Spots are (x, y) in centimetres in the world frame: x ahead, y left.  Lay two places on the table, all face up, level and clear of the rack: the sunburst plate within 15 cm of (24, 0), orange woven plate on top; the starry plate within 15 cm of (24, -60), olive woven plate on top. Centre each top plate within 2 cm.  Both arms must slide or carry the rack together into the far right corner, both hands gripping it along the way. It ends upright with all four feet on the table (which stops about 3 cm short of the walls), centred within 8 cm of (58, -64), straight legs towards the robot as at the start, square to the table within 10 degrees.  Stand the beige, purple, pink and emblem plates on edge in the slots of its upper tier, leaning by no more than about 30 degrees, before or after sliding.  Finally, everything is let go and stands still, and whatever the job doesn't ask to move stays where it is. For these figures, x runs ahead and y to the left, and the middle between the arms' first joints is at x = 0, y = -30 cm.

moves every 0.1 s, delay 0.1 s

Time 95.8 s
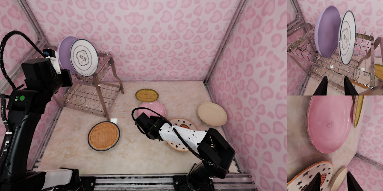C551 R520694362520566572508425566042 L411610373488537592599501512029

R465487557505483509500
R467488557505483509500
R471491558506485509500
R475492557506486509500
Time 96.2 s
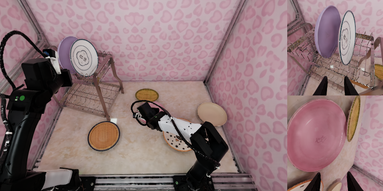C551 R515695376508568572503427568042 L411610373488537592599501512029

R479493554506488508500
R481490542507490507500
R481490538507491507500
R483491534507492507500
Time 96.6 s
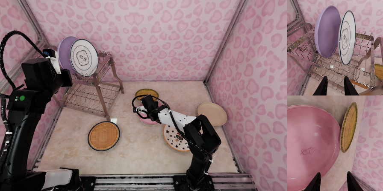C551 R514697386501570572499428570042 L411610373488537592599501512029

R484492535507494507500
R488492533507495507500
R488491530507496507500
R488489528507496506500
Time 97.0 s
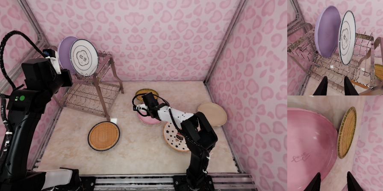C551 R513698391497570571497429570042 L411610373488537592599501512029

R487489527507496506500
R488490527508496506500
R489492527507496506500
R490492525507496506500
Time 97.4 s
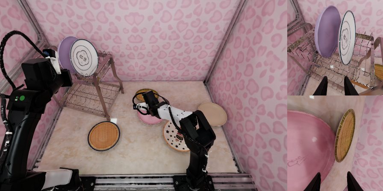C551 R512699394495570571496429570042 L411610373488537592599501512029

R489489523508497506500
R489487520508498506500
R489487519508498506500
R490487518508498505500
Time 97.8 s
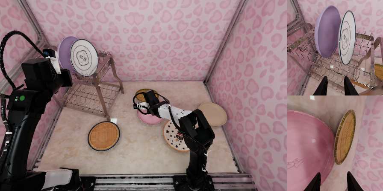C551 R512700395493570571496429570042 L411610373488537592599501512029

R490487518508499505500
R492488516507499505500
R494490513506500504500
R497493508504500503500
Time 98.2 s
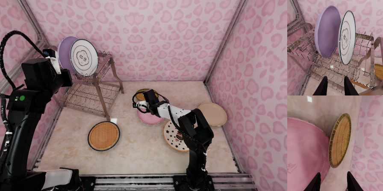C551 R510698398490567574497426567042 L411610373488537592599501512029

R498495505
R499498502
hold
hold
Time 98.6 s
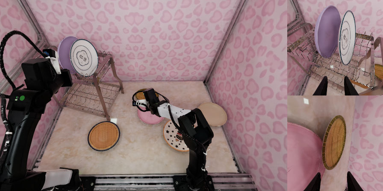C551 R510696400489565576498424565042 L411610373488537592599501512029

R501502499
R501502499
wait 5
R501504501
R500507503
R500515509
R498519515
R497520520
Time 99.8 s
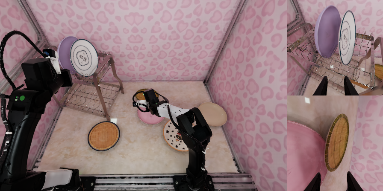C551 R510702401491567574498426567042 L411610373488537592599501512029

R496517523501499501500
R495510521502499501492
R494505518502499502492
R494501512502499502494
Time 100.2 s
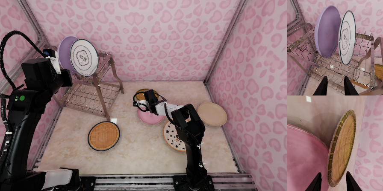C551 R510708407491567573498426567035 L411610373488537592599501512029

R495500509
R497499505502499501489
R498498503502499501490
R498498501501499500472
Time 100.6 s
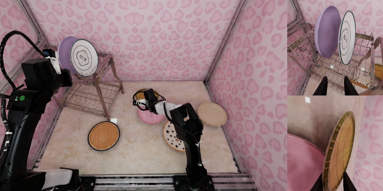C551 R509709409490567574498426567024 L411610373488537592599501512029

R498497501501499500477
R498497501501500501493
R498497501
R499497501
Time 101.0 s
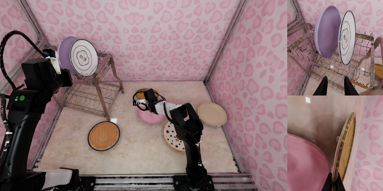C551 R509709409490567574498426567005 L411610373488537592599501512029

R499497501
R499495501
R499492501
R499484501
R499476501
R499468501
R499461501
R499460501504500501496
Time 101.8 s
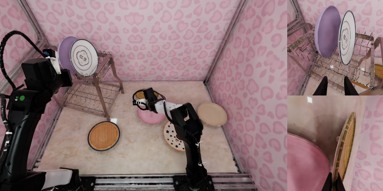C551 R509708409491570571496428570005 L411610373488537592599501512029

R499458502505500502496
R499461502506500502496
R499463503506500503496
R498464503507500503496
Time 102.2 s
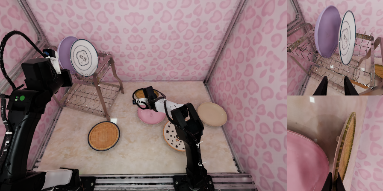C551 R509706408491571570496430571005 L411610373488537592599501512029

R498465504507500503496
R498465504507500503496
R498465504507500503496
R498467505507500503496
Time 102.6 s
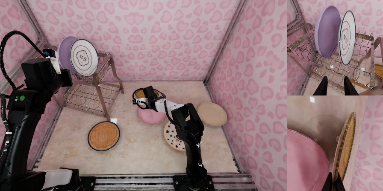C551 R509704408490570571496429570005 L411610373488537592599501512029

R498476505505500502496
R499490503
R500502500
R501508499
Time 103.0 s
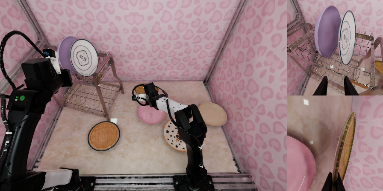C551 R509696410488566575498425566005 L411610373488537592599501512029

R501508499
R501507499
R501507499
R502507499
R501507499
R501507499
R501507499
R501507499
R504501499503503499496
R507496500508506499496
R513490491513511498496
R516478483519514499496
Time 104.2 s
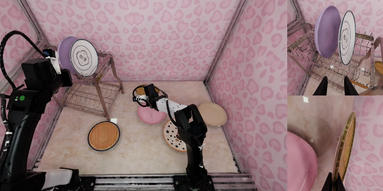C551 R512700408494565575498424565005 L411610373488537592599501512029

R516467474522515500496
R515457472524516502496
R516455474524516504496
R519463472521516504496
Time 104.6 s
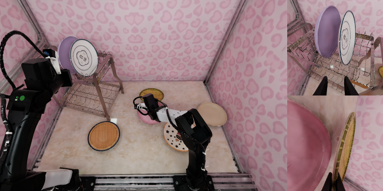C551 R516699396506556583498417556005 L411610373488537592599501512029

R521472469517516503496
R521479466513515503496
R517480474511513503496
R518482473510512503496
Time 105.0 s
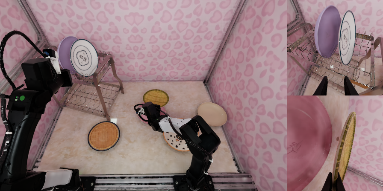C551 R521697384515548586501413549005 L411610373488537592599501512029

R520485470509512503496
R523489463507513502496
R520490470507511502496
R522492469505511502496
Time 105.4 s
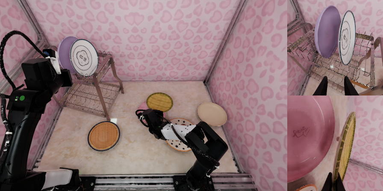C551 R525696374521544587505411545005 L411610373488537592599501512029

R526495465504512501496
R529498459503512500496
R525497467503511499496
R528499467502511499496
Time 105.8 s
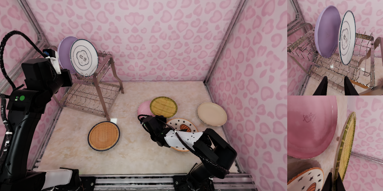C551 R530696363526544586508410543005 L411610373488537592599501512029

R530501465502511499496
R534502458501511498496
R530501465502510498496
R532502466501511498496
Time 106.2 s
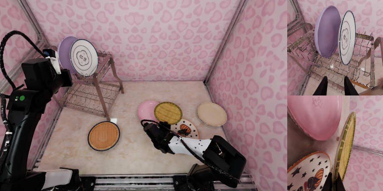C551 R536697353530545584512411543005 L411610373488537592599501512030

R535503464501511498496
R538504459501511498496
R533502469501509497496
R533504469501509497496
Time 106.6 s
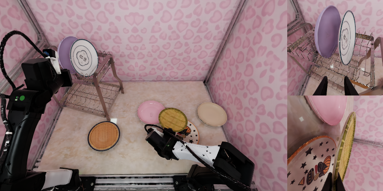C551 R541699343533548581518412545005 L411610373488537592599501512030

R532506468500508497496
R528505472501507497496
R526507476500506497496
R524510480500505497496
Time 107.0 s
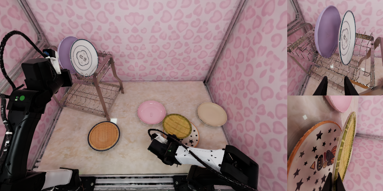C551 R546702335536550579522414545005 L411610373488537592599501512030

R520509483500504496496
R517510488500503496496
R514509492500503495496
R513511493500502494496
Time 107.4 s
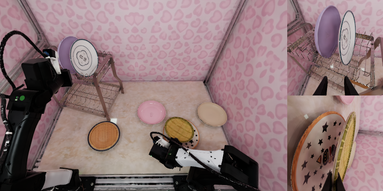C551 R548706332537551578524414545005 L411610373488537592599501512030

R511509494500501494496
R510507495500501495496
R509507496501501496496
R509508497500501495496
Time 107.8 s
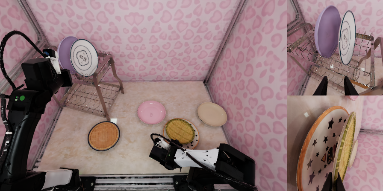C551 R549709332538551577524414545005 L411610373488537592599501512030

R510506497500500495496
R509505497501500495496
R510504497501500494496
R510502497500500494496
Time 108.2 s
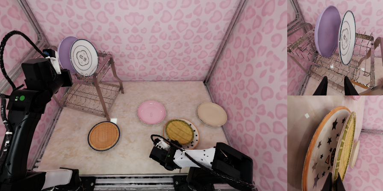C551 R549711331537551577525414545005 L411610373488537592599501512030

R510501497500500494496
R510501496500500494496
R510501496500500494496
R510501496500501494496
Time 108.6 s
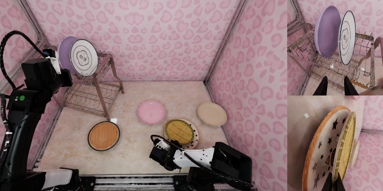C551 R549711331537551578524414545005 L411610373488537592599501512030

R509500497500501494496
R508500497499501495496
R507499498500500497496
R505499499
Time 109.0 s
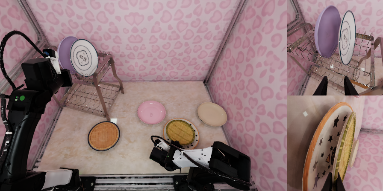C551 R550711331539550577522413545005 L411610373488537592599501512030

R503499499
hold
hold
R499498501
